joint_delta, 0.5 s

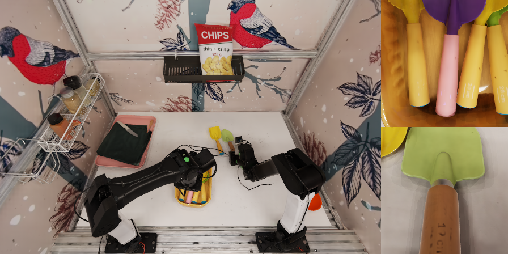R joints 21 109 38 36 10 6, 424 -175 19, 81 13 -57, 16 -99 0, 45. L joints -56 89 75 -70 -8 -46, 185 70 144, 19 -1 -98, -17 -98 -2, 33. Camera -130 61 874, 65 0 -76, 0 -100 -1

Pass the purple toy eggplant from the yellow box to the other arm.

R506395509390503503501 L584649435672569622499
